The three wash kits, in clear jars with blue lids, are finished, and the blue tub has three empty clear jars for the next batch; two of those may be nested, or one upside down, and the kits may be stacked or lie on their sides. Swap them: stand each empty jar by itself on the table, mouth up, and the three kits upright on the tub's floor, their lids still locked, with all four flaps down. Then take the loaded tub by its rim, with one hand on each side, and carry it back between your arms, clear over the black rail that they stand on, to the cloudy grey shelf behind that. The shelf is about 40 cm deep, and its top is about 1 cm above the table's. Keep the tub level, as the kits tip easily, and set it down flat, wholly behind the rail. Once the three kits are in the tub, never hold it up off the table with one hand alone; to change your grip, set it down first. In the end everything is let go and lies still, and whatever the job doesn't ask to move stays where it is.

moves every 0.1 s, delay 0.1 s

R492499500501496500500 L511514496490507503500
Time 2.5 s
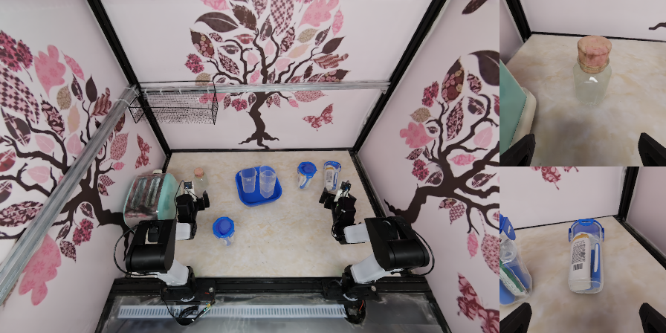C551 R594703377522527594597505476093 L429708379490540591599500511092

R483498499501493500500 L522529491479515507500
R466498496501487499500 L543528493471529511500
R452496493502481499500 L561519498468541513500
R443492490503478499500 L571500503471551511500
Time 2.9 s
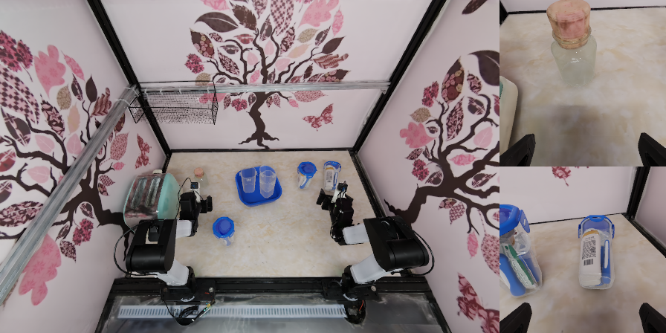C551 R588705376515529595598504483093 L436715378500556583600507495092

R440487489505476499500 L573490502472556509500
R438483489507475499500 L566487497475558504500
R439483488507475499500 L560487492477559500500
R438482488507474499500 L551486487482559493500
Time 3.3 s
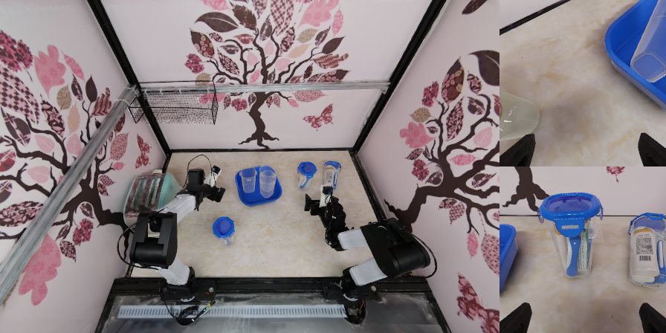C551 R569705372490528595600504509093 L456705387532570564583511445092

R436480489508473500500 L545481485486558488500
R434479492509472500500 L537479486491555481500
R432478495510470501500 L531478488495552475500
R435480504510471501500 L527484492499545471500
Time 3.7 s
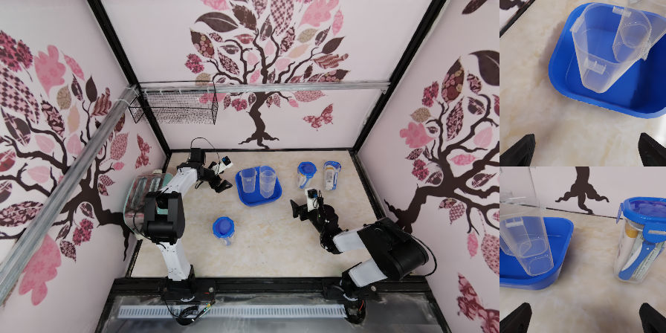C551 R549703368464526590593503536093 L469698392563571531543501410092

R440483509509472501500 L524489495501539468500
R456486514508480501500 L518498500502527475500
R469488515506487502500 L512502507502517481500
R483490509505493502500 L507498500500508488500
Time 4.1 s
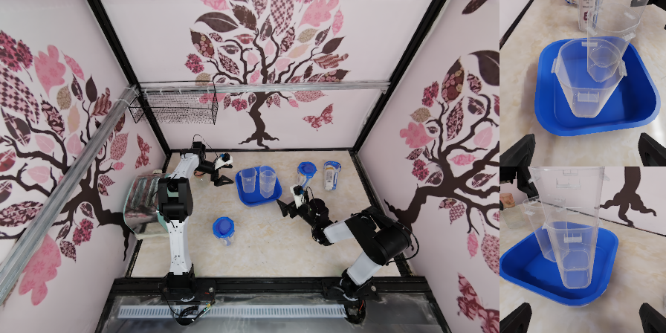C551 R534702371444523580582502557093 L474698398584554507508500400092

R490490505505496501500 L504494497499504491500
R494489503505498501500 L502492493497502493500
R495489504505498501500 L501493494497501494500
R495489504505499501500 L501494494496501495500
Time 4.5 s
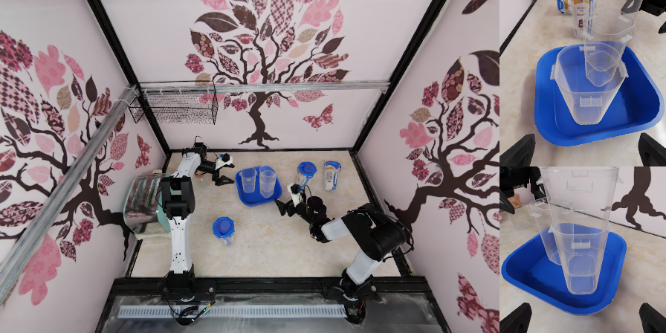C551 R532702372441523578580501560093 L476699398586550504503503400092

R495489504505499501500 L500494495496500495500
R496491504504499501500 L500495496497500496500
R497494502 L500499498497500497500
R499497501
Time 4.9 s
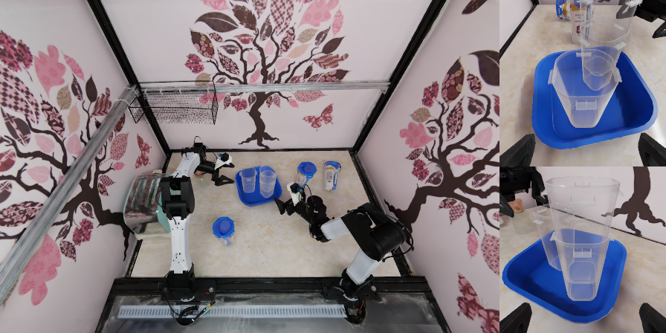C551 R531700373440519578579500561093 L476697397588547502502501400092

R499500500
L500502500
hold
hold
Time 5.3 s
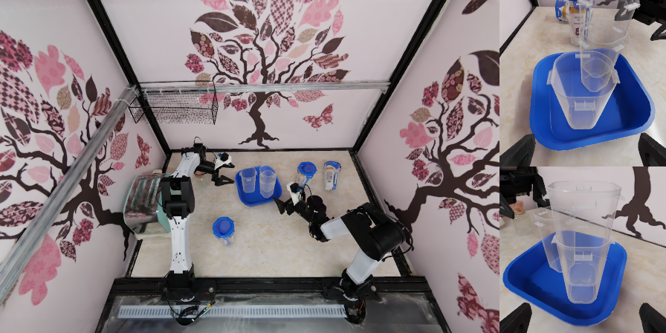C551 R530699373440519578579499561093 L476697397589546501502499400092

hold
R498498504501500501500 L502502506503498501500
R495496508503501502500 L505504511505497501500
R489497516504501504500 L512508512505495501500
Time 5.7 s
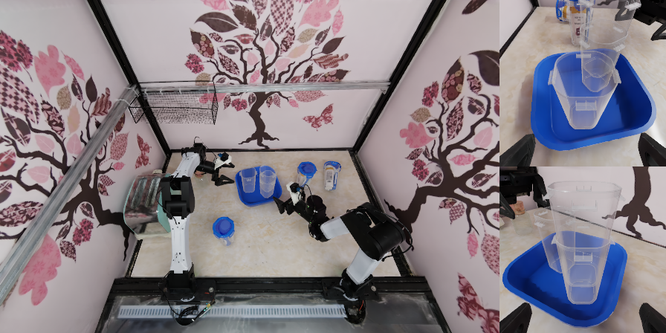C551 R530699374440518578579499561093 L476698398589546502503500400092

R485498521505501504500 L519508510505495501500
R482500526505501505500 L527505507505496501500
R482501527505501505500 L534499507506497501500
R482502527504502505500 L536496506506498501500
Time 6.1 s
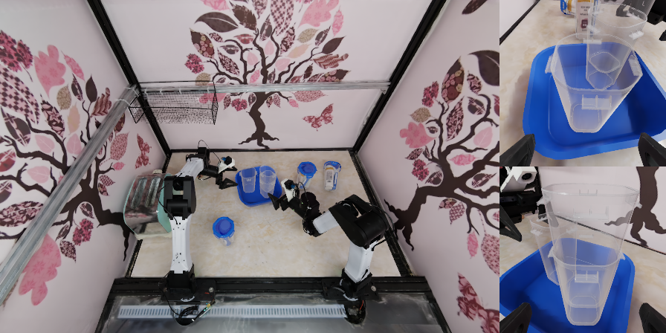C551 R524701380438514577578499563093 L480706398589545504506497400092

R484504526503502505500 L533498505505498502500
R486504522502502504500 L527500504504498502500
R490504519501503504500 L522500503504498503500
R495504512500503503500 L515498502504499503500
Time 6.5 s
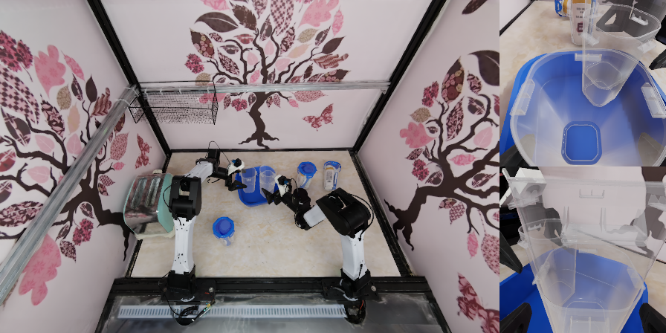C551 R517702388437508577577498564093 L491709398589545503505496400092

R498504508499503502500 L510496500503499503500
R501503505499503502500 L505495501503499502500
R503502504498503502500 L503495501503498502500
R503502503498502502500 L502495501503498503500
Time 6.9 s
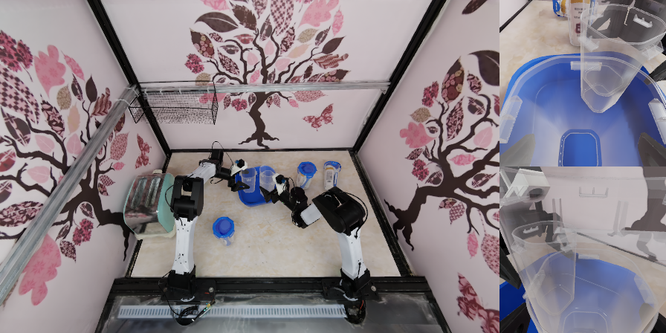C551 R515703390437507577577498563093 L493710397589545503505496400092

R503502502498502501500 L502495501503499503500
R503502502498502501500 L502493501504499503500
R504503502498502501500 L502493501504499502500
R503503502498502501500 L502492501504499502500
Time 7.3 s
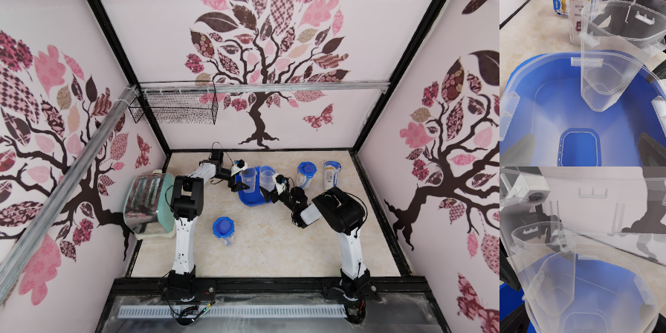C551 R515703391437507577577498563093 L493710397589546503506496400092

R503503502 L502492502503499501500
R503503501 L501493502
R502502501 L500498501
R501502500
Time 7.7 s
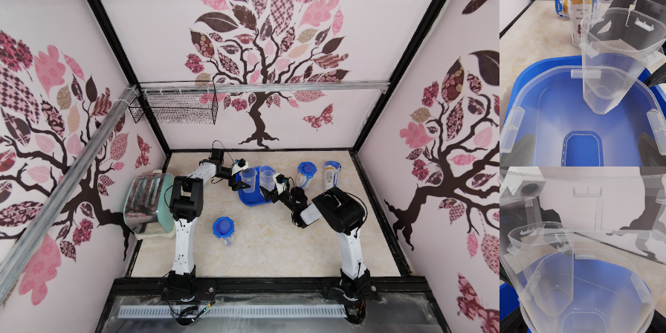C551 R516703391438507578578500562093 L494708398588546505506499400092

L500502499
hold
hold
hold
L500501499500501500460
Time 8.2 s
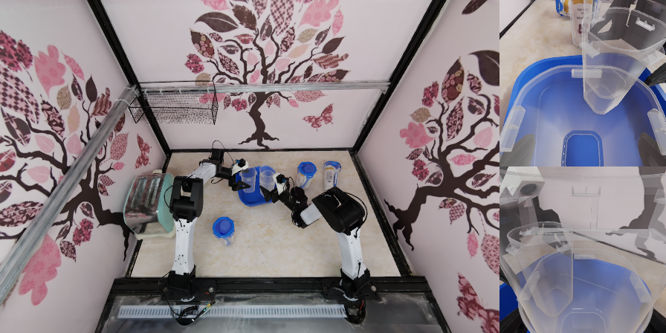C551 R516703391438507578578500562093 L494708398588547505507499400092

L500501500500501500460
L500501500500501500460
L500501500500500500460
L500500500500500500460
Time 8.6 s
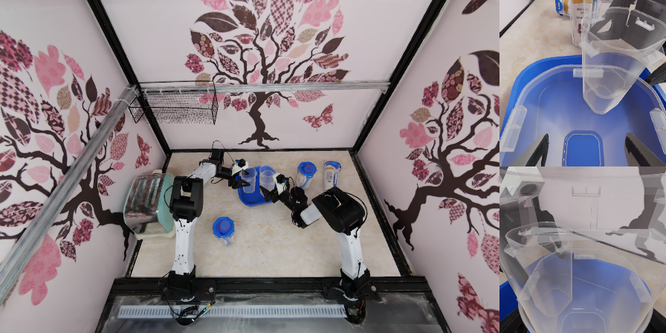C551 R516703391438507578578500562093 L494708397588547505507498400068

L500500500500500500460
L499495497498500500490
L499490493495500501490
L498475494494499502490
L498459497495498502490
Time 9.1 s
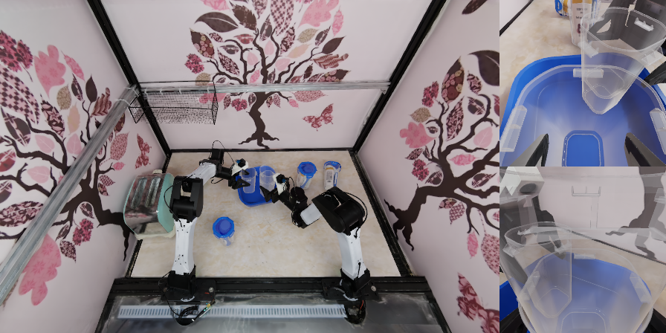C551 R516703391438507578578500562093 L494708397588547504507496400068

L489445505500491505490
L481435511504484507490
L460436509505469510490
L442441508505456511490
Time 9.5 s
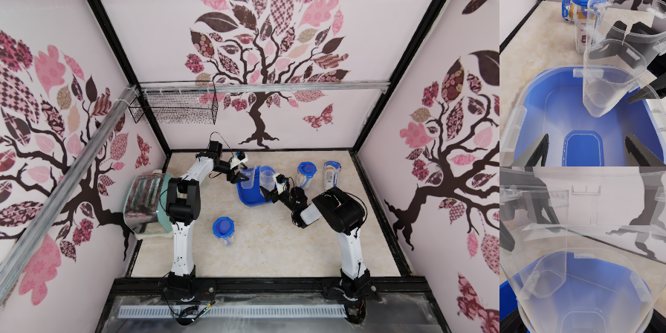C551 R516703391438507578578500562093 L492693397585552511514497401068

L425459502505446508490
L418467505508441505490
L419482502511441499490
L421488502515441494490
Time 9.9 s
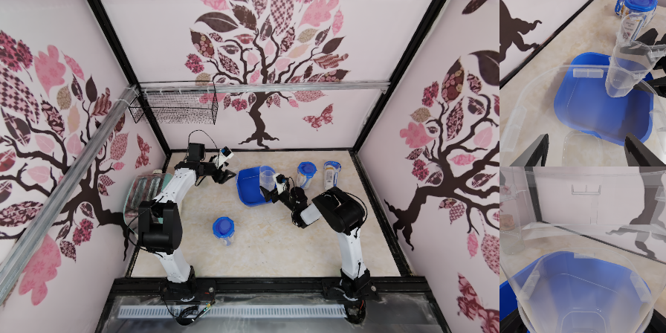C551 R516703391438507578578500562093 L472681391565559548557504418068

L423500499518445491490
L424504497521448489490
L432511496521457489490
L439515494520464490490
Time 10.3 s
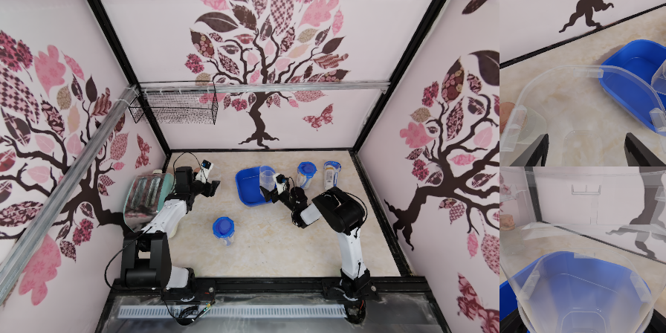C551 R516703391438507578578500562093 L451690383534553577590505457068

L456516498516475493490
L469516500513483496490
L482512505509490498490
L488516505505494499490
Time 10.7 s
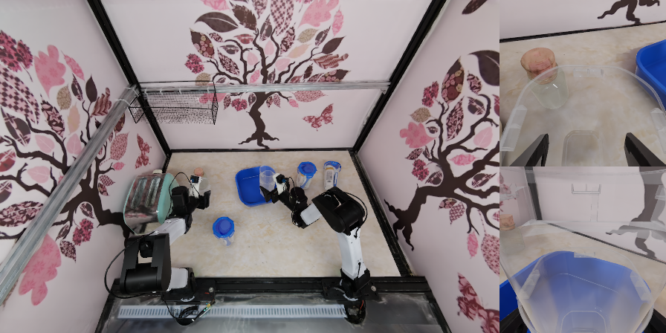C551 R516703391438507578578500562093 L439703378519548586598500478068

L491512504503495500490
L492509502502496500490
L492502503503496500490
L492499504504496500490
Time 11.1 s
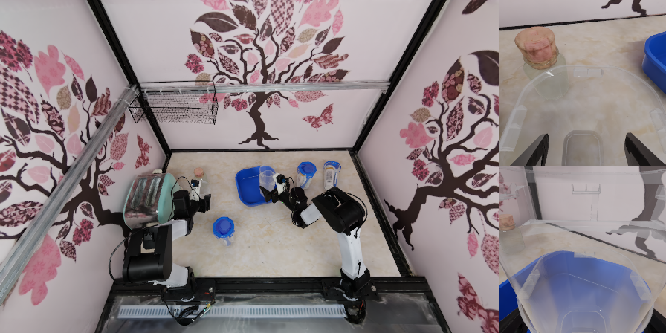C551 R516703391438507578578500562093 L439709377518550585598500480068

L492499503503496500490
L492499503503496500490
L492499503503496500490
L492499503503496500490
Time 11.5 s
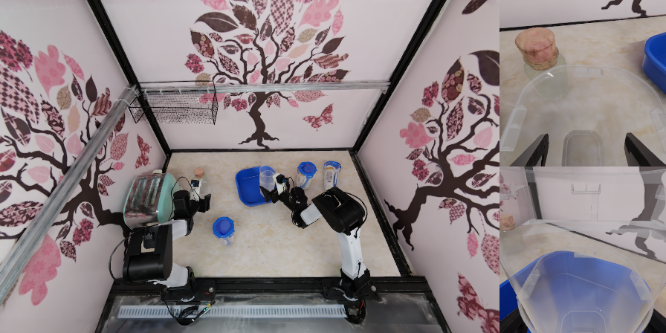C551 R516703391438507578578500562093 L439709378518549585598500480068

L493499502503496500490
L495499502502497500490
L497499501
L498499501
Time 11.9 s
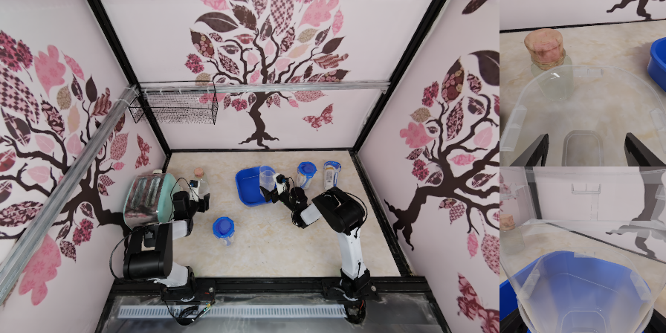C551 R516703391438507578578500562093 L437709378515547587599500483068

L500499501
hold
hold
hold
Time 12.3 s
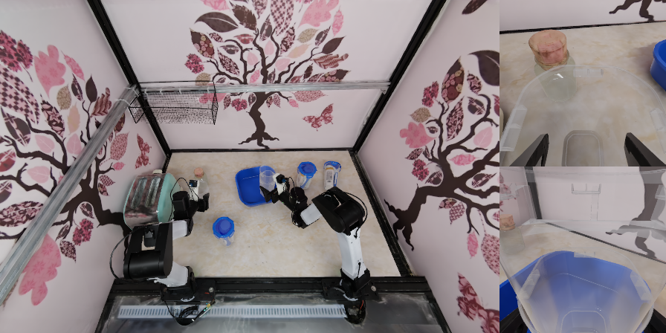C551 R516703391438507578578500562093 L437709378514547587599500484068

L501500500500501500525
L501500500500501500525
L501499500500501500522
hold
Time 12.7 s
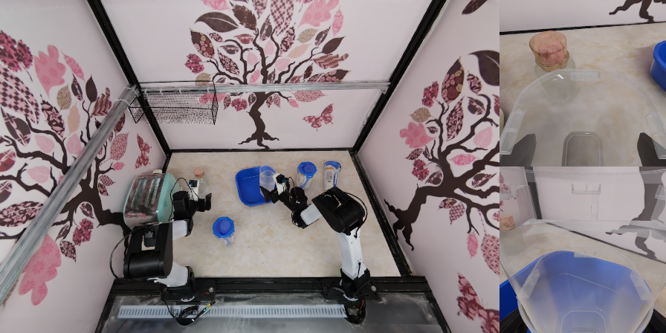C551 R516703391438507578578500562093 L437708378514546587599500484091

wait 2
L501503492497501500500
L501505485494502500500
L501503473493502499500
L500500464492502499500
L500499456491502499500
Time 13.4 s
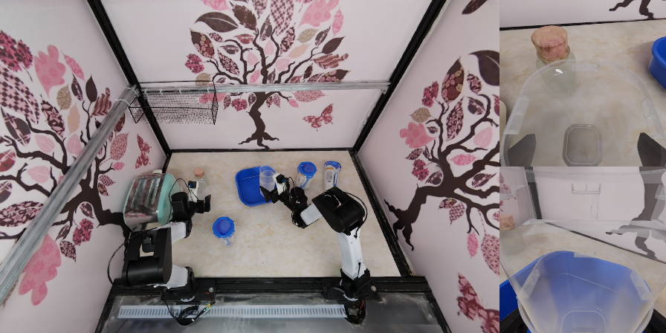C551 R516703391438507578578500562093 L436708375514549586599499484091

L501500454490503499500
L508500454488505499500
L514500454485508499500
L531485462484519501500
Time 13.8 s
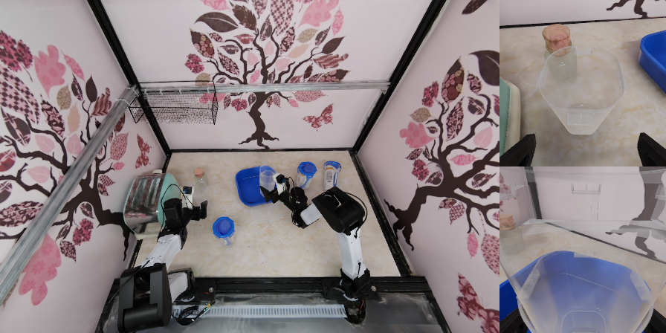C551 R516703391438507578578500562093 L435702363515550585599499483091

L543470469484528502500
L555450486489541503500
L564444493493551502500
L564455502494556499500
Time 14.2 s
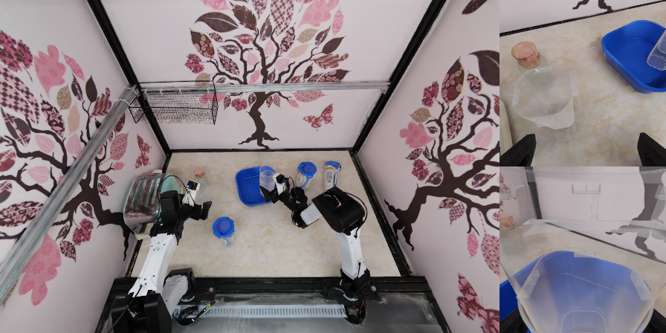C551 R516703391438507578578500562093 L445686359533556576591501459091

L563466507495559496500
L559478512497558492500
L557481514500556487500
L556484517503552482500
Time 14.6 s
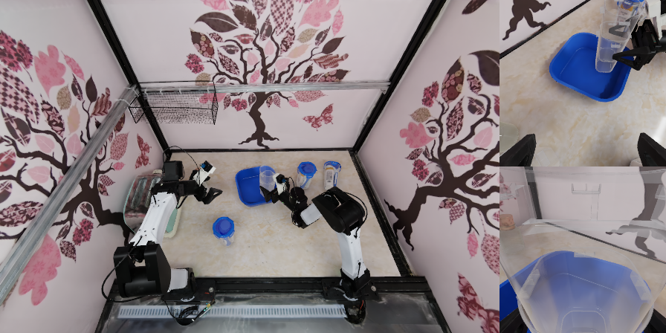C551 R516703391438507578578500562093 L461677370567559546558498419091

L555488519503547478500
L556495520503541475500
L556498521503535473500
L558503520503529474500
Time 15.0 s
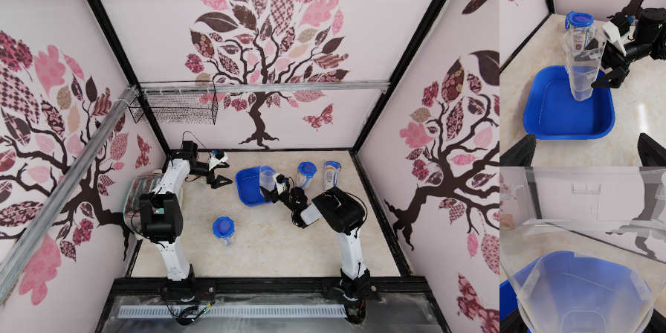C551 R516703391438507578578500562093 L476678384588546512516496401091

L559507521502524475500
L550508513500517481500
L539509507498512486500
L522501498496507491500
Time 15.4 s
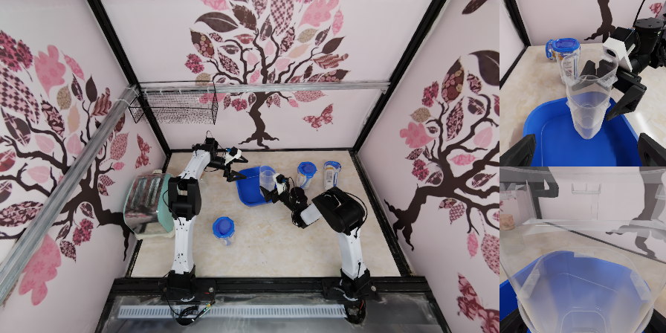C551 R516703391438507578578500562093 L494685394595529492491502400091

L511493495496504493500
L504491493495502494500
L503492492494501495500
L502493493494501496500
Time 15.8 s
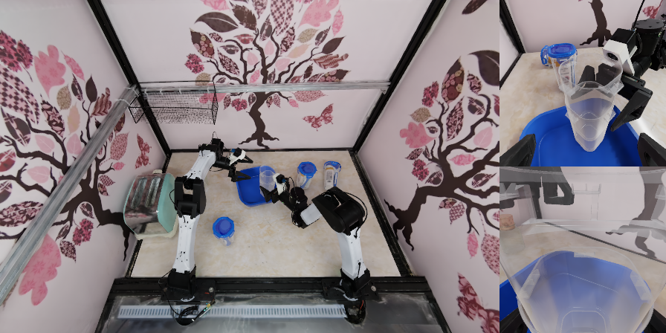C551 R516703391438507578578500562093 L497686395596526489487504401091

L502494493494501496500
L502495493495501497500
L502496495496501498500
L501498497
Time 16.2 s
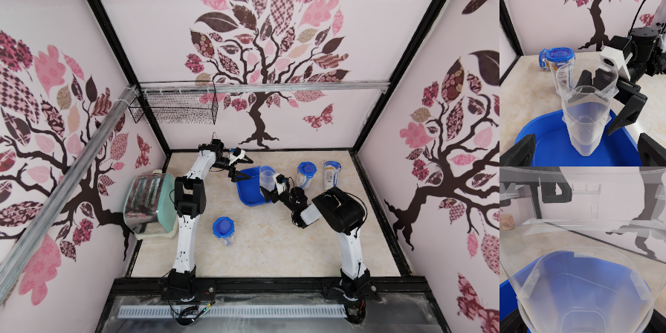C551 R516703391438507578578500562093 L498684393596523487487501401091

hold
hold
L501504501
L500504501
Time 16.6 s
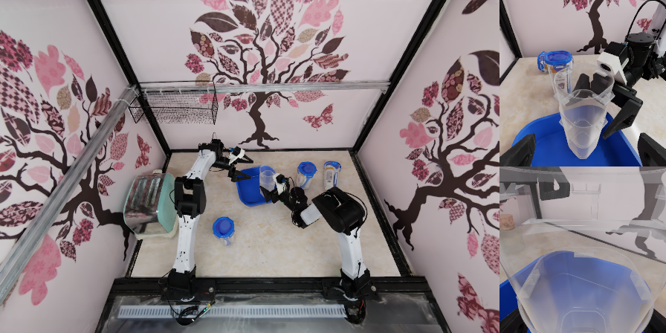C551 R516703391438507578578500562093 L498683393597522486486499401091

L500502501
hold
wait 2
L503500505503499500500
L505499508505498499500
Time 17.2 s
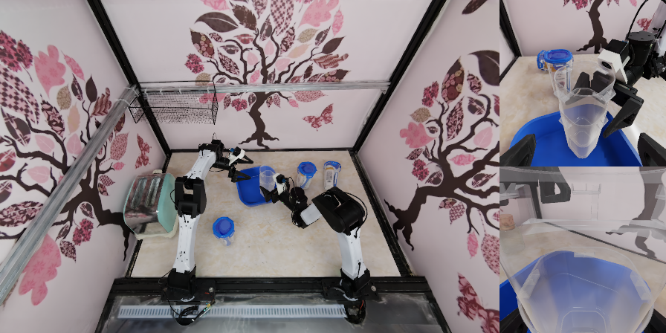C551 R516703391438507578578500562093 L498684393597522486486499401091

L510500508505498499500
L514495505505498499500
L521485502507498499500
L524480500508498499500
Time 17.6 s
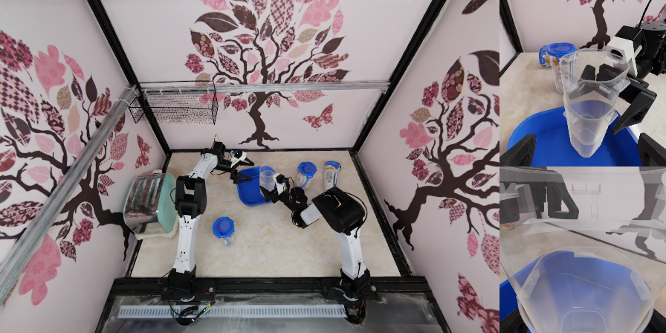C551 R516703391438507578578500562093 L500690394597521488488497401091

L527481500507498499500
L528485502507497500500
L529491501505497500500
L530494500504497501500
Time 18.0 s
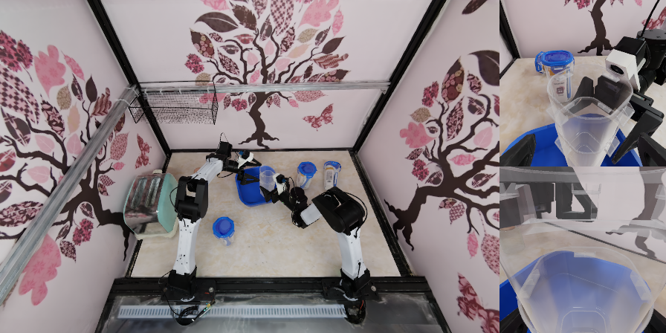C551 R516703391438507578578500562093 L509689392597520487487498401091

L527492499504497501500
L523491499504497501500
L514490499504498501500
L508489499504498501500
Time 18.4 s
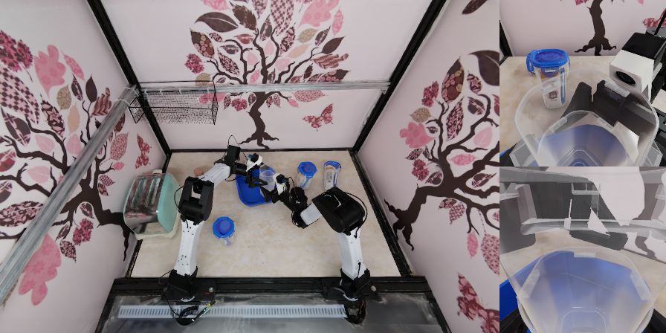C551 R516703391438507578578500562093 L517692390597521486486495401091

L503487500504498501500
L501487501504497501500
L500488502505497501500
L500487502505497500500
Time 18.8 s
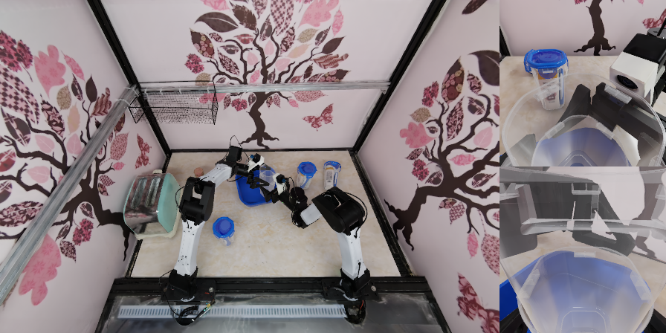C551 R516703391438507578578500562093 L519692389597521485486495401091

L500487501505498500500
L500487501505498500500
L501487502505498500500
L501490501504499500500
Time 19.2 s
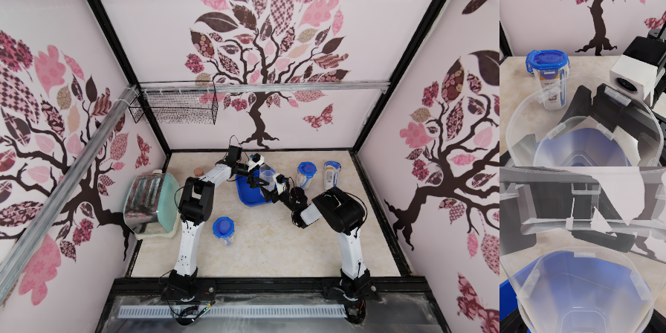C551 R516703391438507578578500562093 L518690389597521487487496401091

L501497501
L501503500
L500504500
L500504500
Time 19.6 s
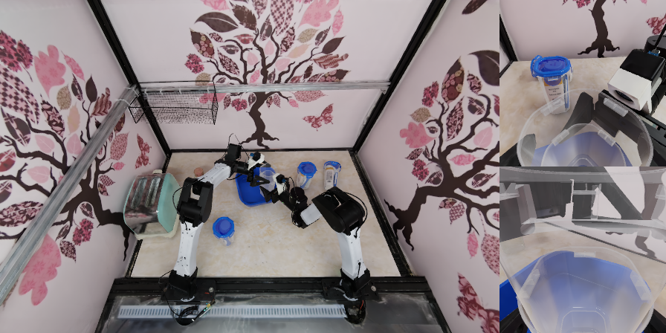C551 R516703391438507578578500562093 L519688390597522488488500401091

L500504500
L500504500
L500504500
L500503500
L500503500
L500503500
L500503500
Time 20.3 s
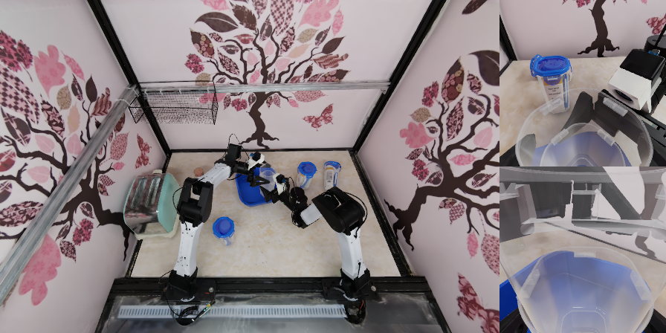C551 R516703391438507578578500562093 L519688390597522488488499401091

L500502501
R500500500500500500495 L500502501500500500495
R500500500500500500495 L500502501499500500495
R500500500500500500495 L500502501500500500495
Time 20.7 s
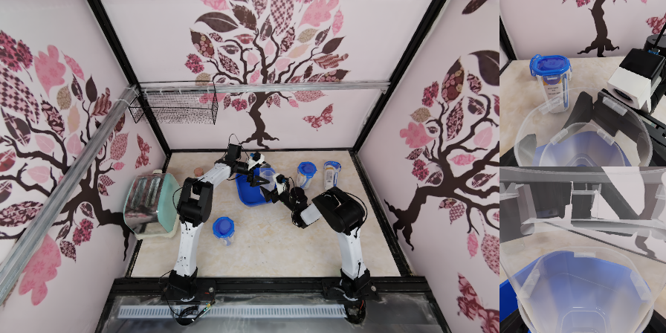C551 R516703391438507578578500562090 L519688389597522488488499401089

R500500500500500500495 L500501501500500500495
R500500500500500500495 L500500500500500500495
R500500500500500500495 L500499500500500500495
R500500500500500500495 L500499500500500500495
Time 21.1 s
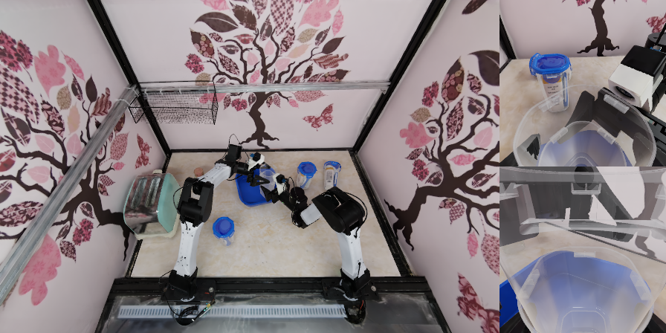C551 R516703391438507578578500562083 L519689390597522488488499401082

R500500500500500500495 L500499500500500500495
R500500500500500500495 L500499500500500500495
R500500500500500500495 L500499500500500500495
R500500500500500500495 L500499500500500500495
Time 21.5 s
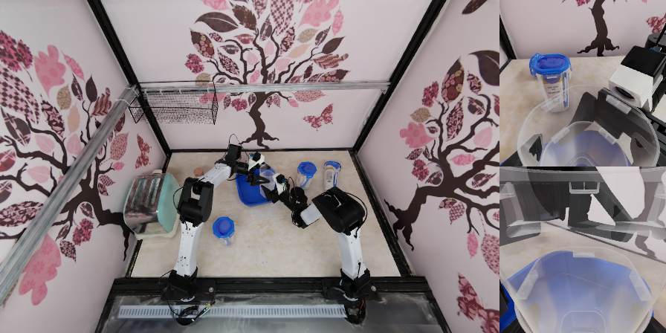C551 R516703391438507578578500562077 L519689390597522488488498401079

R500500500500500500495 L500499500500500500508
R500500500500500500495
R500500500500500500495
R501500501500501500495
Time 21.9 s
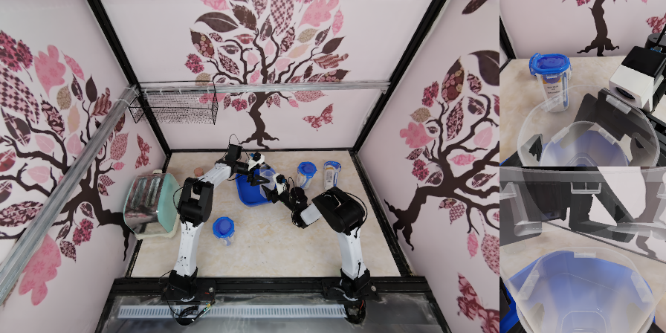C551 R516703391438507578578500562070 L519689389597522488488498401078

R501500501500501500495
R501500501500501500495
R501500501500501500495
R502513499496501497508 L500493499501501498500
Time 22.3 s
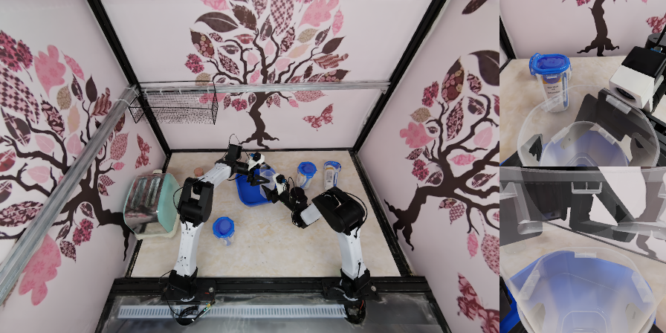C551 R516703391438507578578500562069 L519689389597522488488498401078

R503527497491501495500 L501487498502502497500
R504530497490501494500 L501481497502502497500
R505533496490501494500 L500474496501502497500
R504531496490501494500 L499469495499501499500
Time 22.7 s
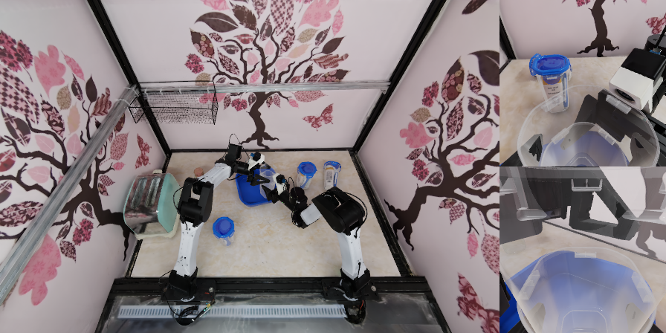C551 R516703391438507578578500562070 L519688390597522488488498401078

R504530496490501494500 L498466495497500500500
R504531496490501494500 L498459494496500501500
R504531496490500494500 L498451493497501500500
R503531496490500494500 L499443492
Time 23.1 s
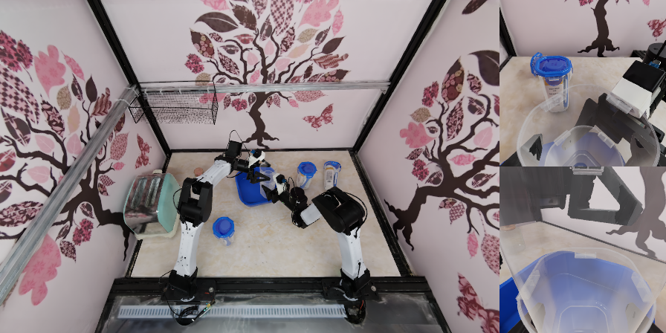C551 R516703391438507578578500562070 L519684390596524488489494401079

R503531495490500494500 L498446491498501499500
R502526495492500495500 L498451491500501499500
R502521497494500496500 L499452492501501498500
R501512499497500498500 L499459493503501498500
